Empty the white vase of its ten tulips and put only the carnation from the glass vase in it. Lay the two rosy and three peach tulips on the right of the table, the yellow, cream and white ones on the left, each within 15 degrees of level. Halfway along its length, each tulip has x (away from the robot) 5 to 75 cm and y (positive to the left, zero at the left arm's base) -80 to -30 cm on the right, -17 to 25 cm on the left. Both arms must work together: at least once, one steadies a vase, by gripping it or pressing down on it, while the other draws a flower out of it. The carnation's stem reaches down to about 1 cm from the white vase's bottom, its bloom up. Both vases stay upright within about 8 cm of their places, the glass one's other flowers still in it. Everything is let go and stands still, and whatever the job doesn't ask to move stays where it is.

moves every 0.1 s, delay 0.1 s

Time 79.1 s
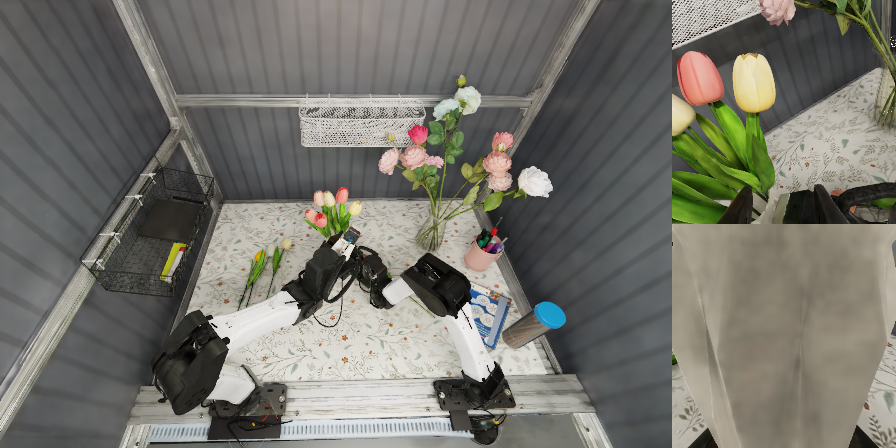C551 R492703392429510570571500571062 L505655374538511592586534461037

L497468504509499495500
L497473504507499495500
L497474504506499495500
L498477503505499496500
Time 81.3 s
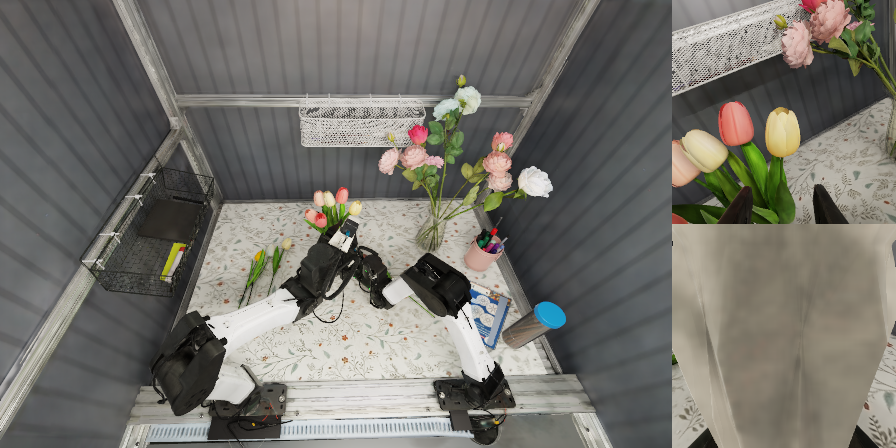C551 R492703392429510570571500571062 L504647376536502593588532465037

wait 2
L505499515
L511498529
L516497539
L518500542
L517501535
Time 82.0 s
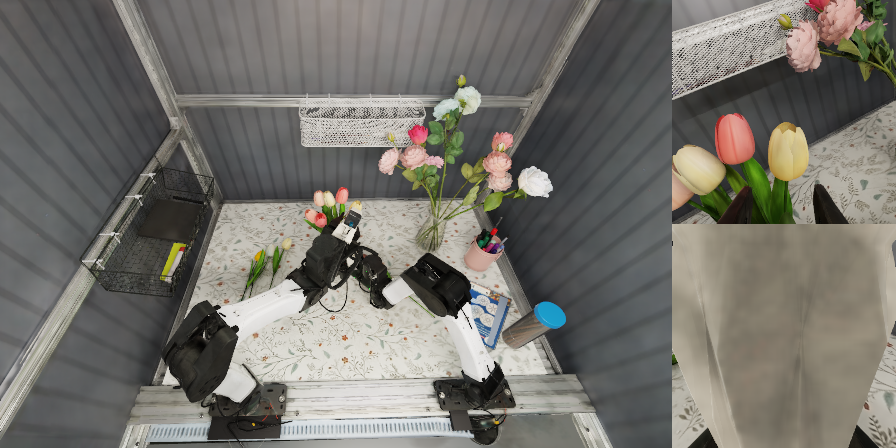C551 R492703392429510570571500571062 L507646385534502594589532467037

L516500530499503501500
L513500523499503501500
L510502518
L507504512
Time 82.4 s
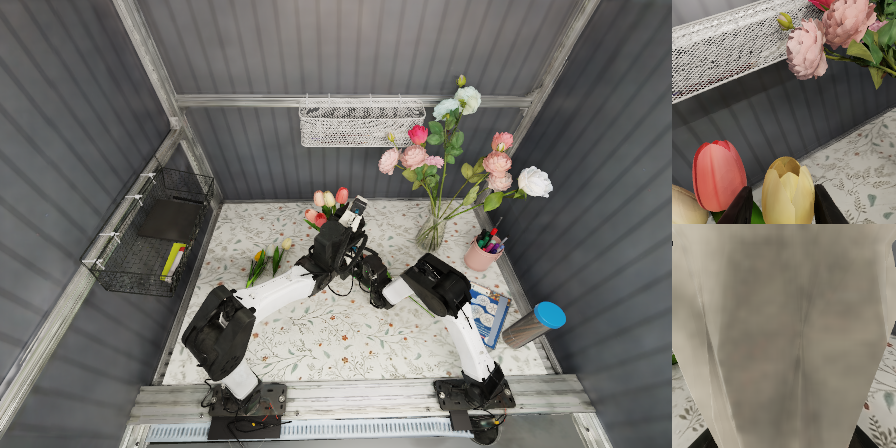C551 R492703392429510570571500571062 L510645392535501594589532467037

L506506509
L505505507
L505504507
L505504507
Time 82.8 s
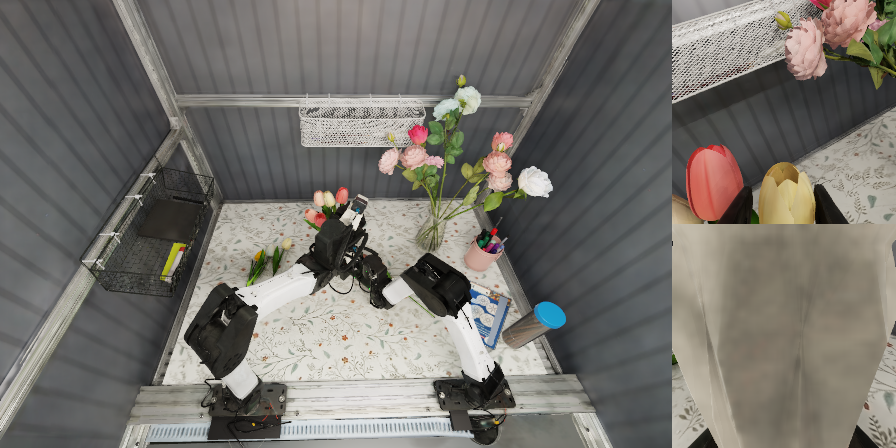C551 R492703392429510570571500571062 L510646392535502594588533466037

L505503507500502500495
L503504505500501500495
L502503502500501500490
L501499500500500500490
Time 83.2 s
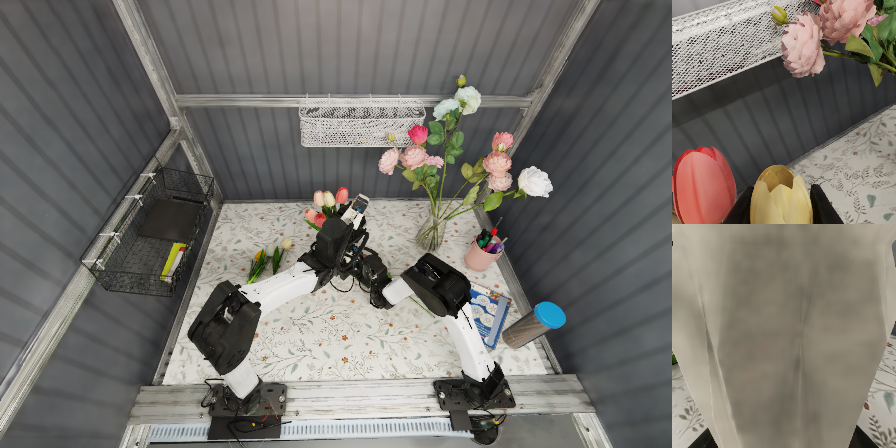C551 R492703392429510570571500571062 L511647394536503593588533465029

L502490500501500499490
L503484500501500499490
L507469500500500500490
L510458499500500500495
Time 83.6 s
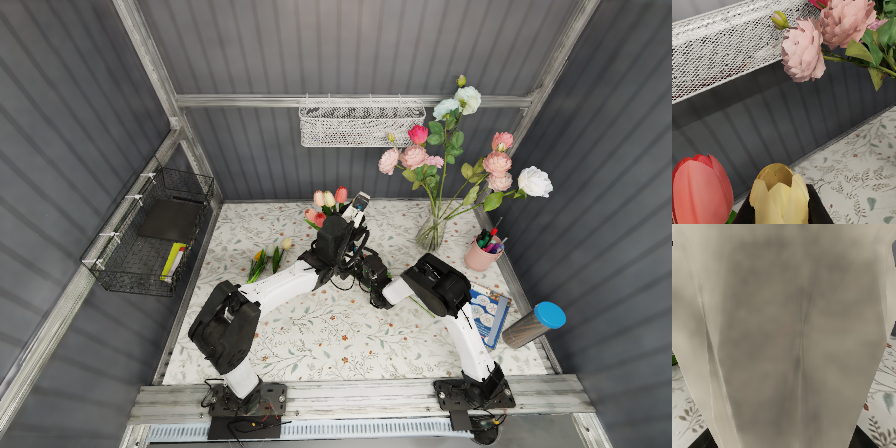C551 R492703392430510570571500571062 L512644395536503593588533465024

L513443498500500500495
L515437496500500500495
L517433495498499501505
L518436496496499503500
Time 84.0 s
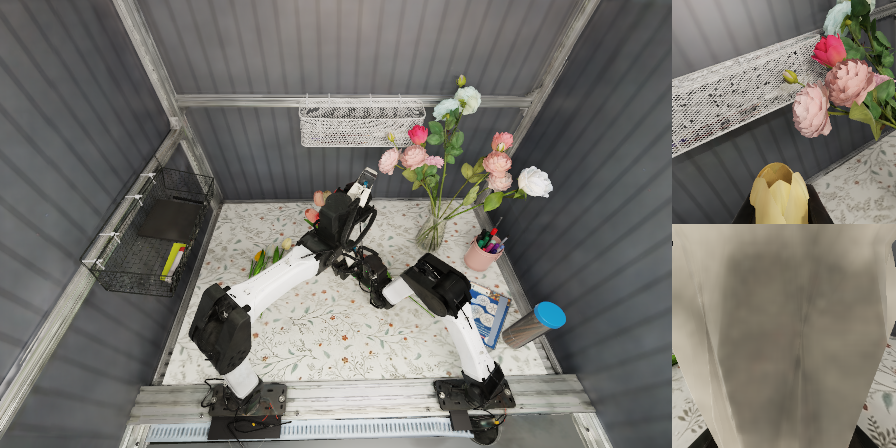C551 R493703392430510571571500571062 L516618395537496593589531466024

L520442497494499505500
L520448498492499506500
L511468486491498507500
L502487474490498508500
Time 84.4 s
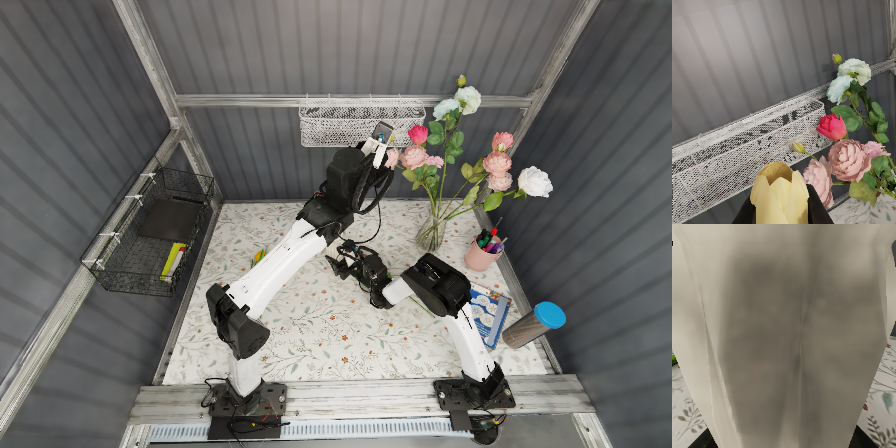C551 R492703392430510570571500571062 L521588395538491592590529466024

L485514451488498509500
L471518434490498507500
L449521431487498504500
L434512437487497498500
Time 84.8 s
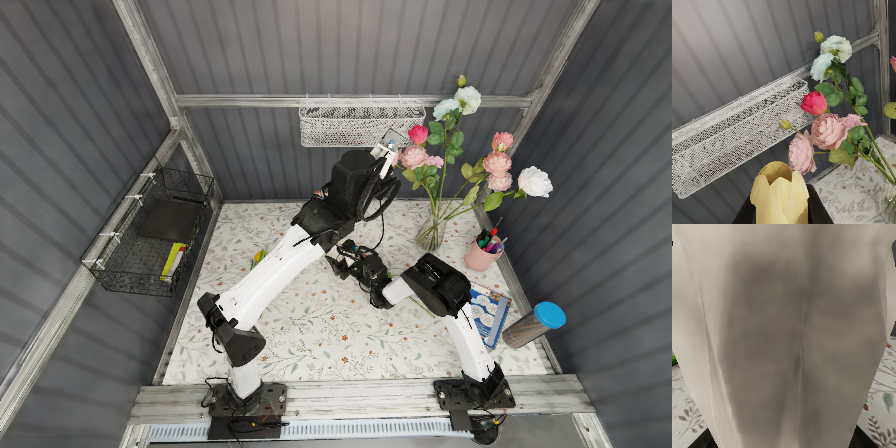C551 R492703392430510570571500571062 L519598378540509591584535459024

L428524463481495497500
L431551486473495500500
L437577503465496503500
L445594506460499505500
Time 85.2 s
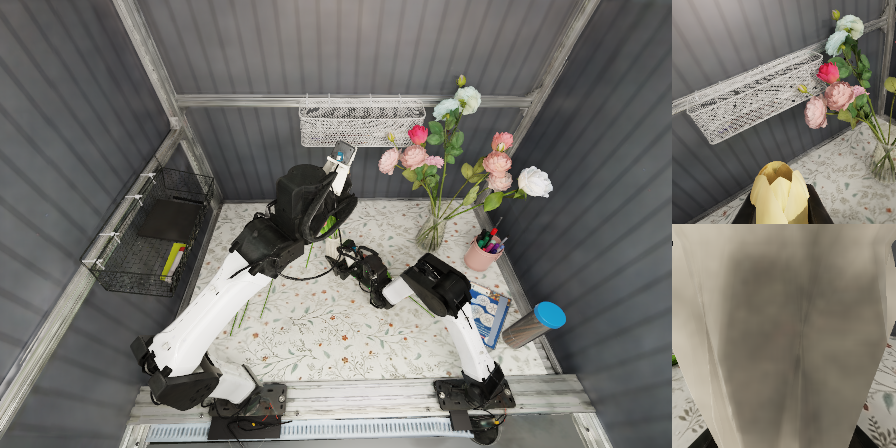C551 R492703392430510570571500571062 L493601372533522592589525461024

L450597503459500505500
L452591499461501503500
L456588499464501502500
L459590502465500502500
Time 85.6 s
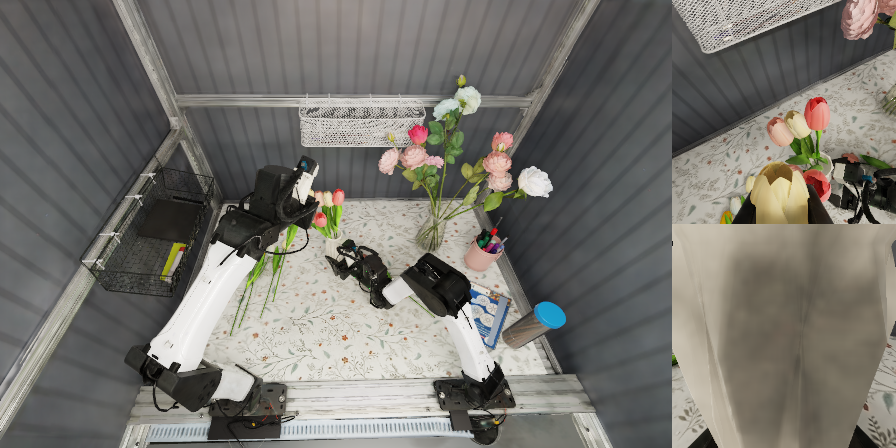C551 R492703392430510570571500571062 L474627377527556579590514459024

L465595507467500503500
L469596510469501504500
L474595513473501504500
L478592516477501504500
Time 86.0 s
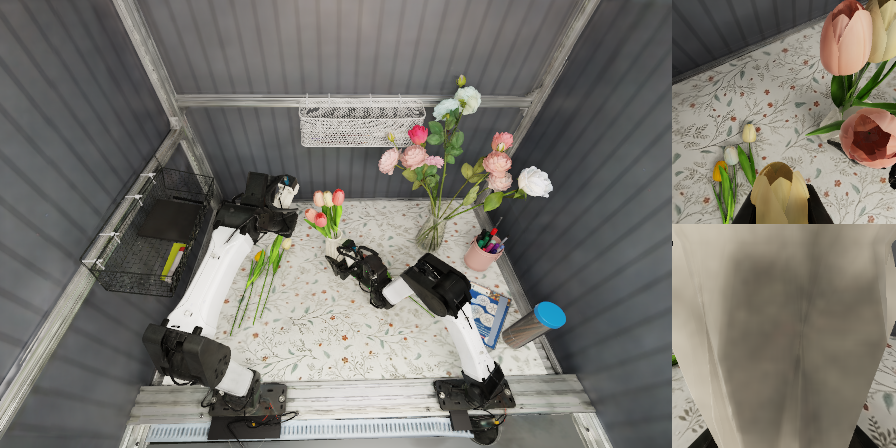C551 R492703392430510570571500571062 L460656382521579558592504461024

L486590520483501503500
L493588526489501502500
L501580527495501501500
L506572528
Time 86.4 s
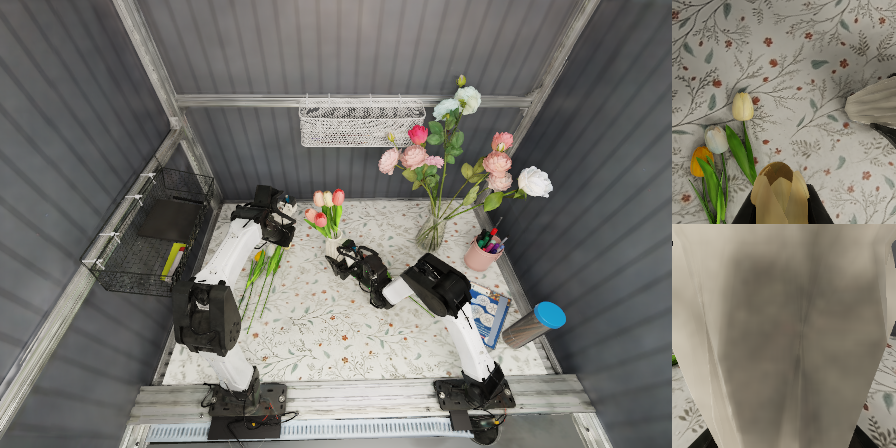C551 R492703392430510570571500571062 L456685389519589542592499461024

L508566525
L508564522504501500500
L507560516503501500500
L506556511
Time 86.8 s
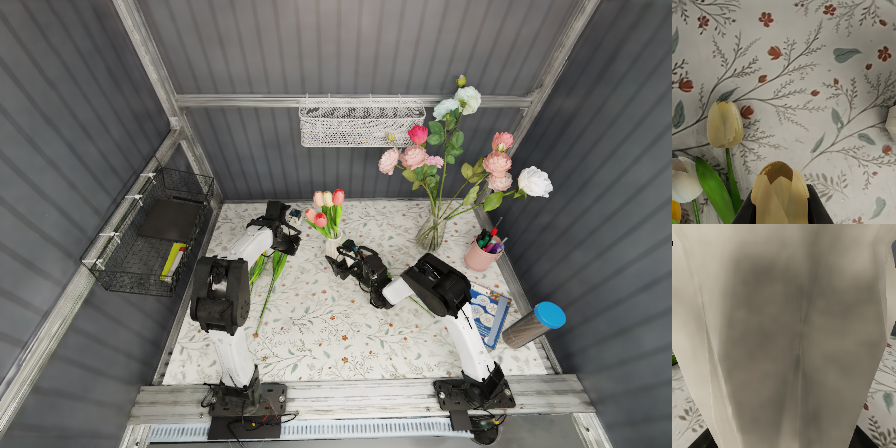C551 R492703392430510570571500571062 L457707395519589541592499461024

L505543508503501500500
L505532505504501500500
L505518503504501500500
L504509501
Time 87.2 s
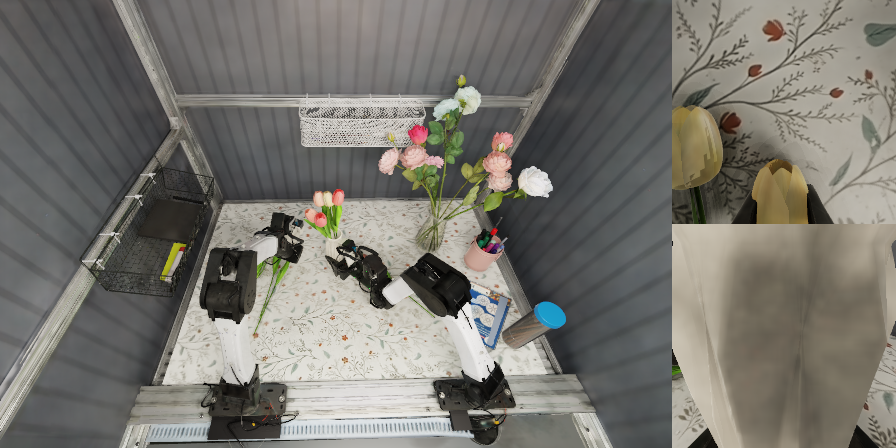C551 R492703392430510570571500571062 L458718397519589542592499461024

L503506499
L503507497
L503508494
L503508493
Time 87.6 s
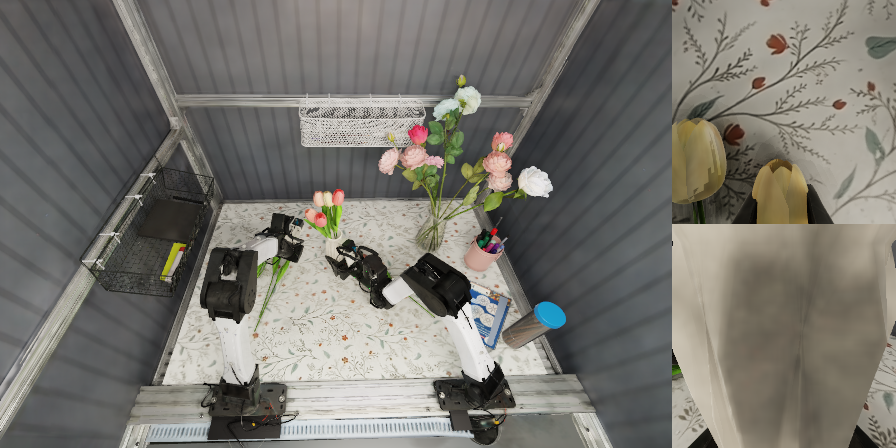C551 R492703392430510570571500571062 L458718399519587545592500461024

L502508493
L502505495
L502503497
L501502497
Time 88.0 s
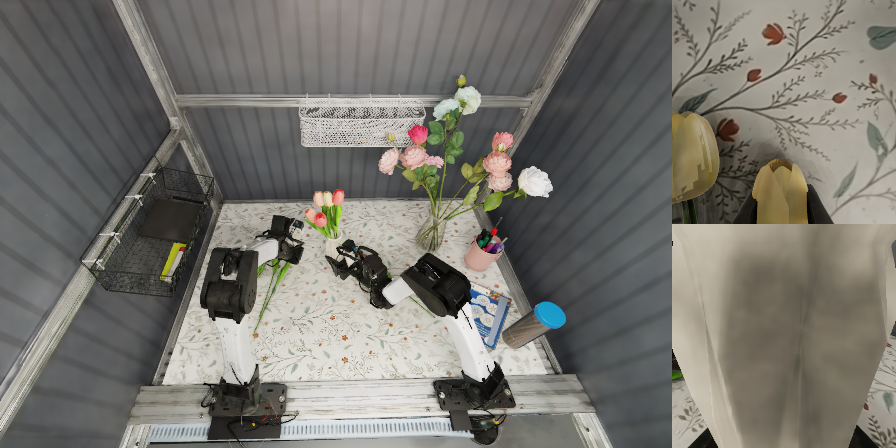C551 R492703392430510570571500571062 L458719398519588544592500461024

L500502498
L500502498
hold
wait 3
R500500500500500500514 L499501499499499500514
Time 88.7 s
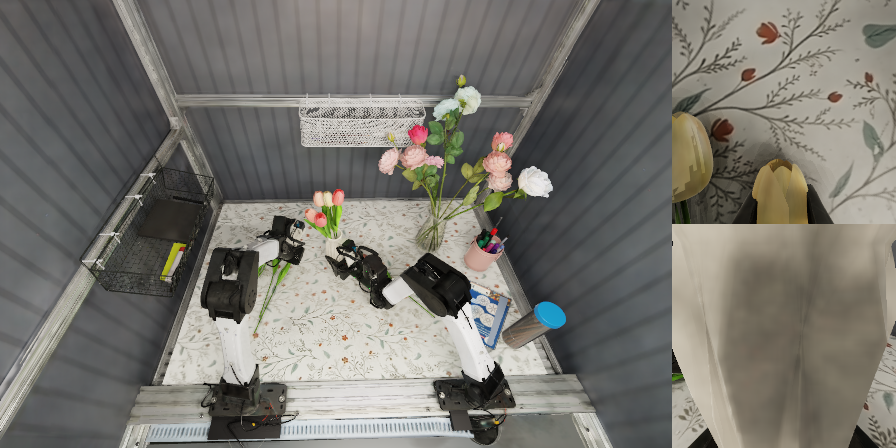C551 R492703392430510570571500571062 L459719397519588544592500460024

R500500500500500500511 L499501499499499500513
R500500500500500500508 L499501499499500500509
hold
R500503500
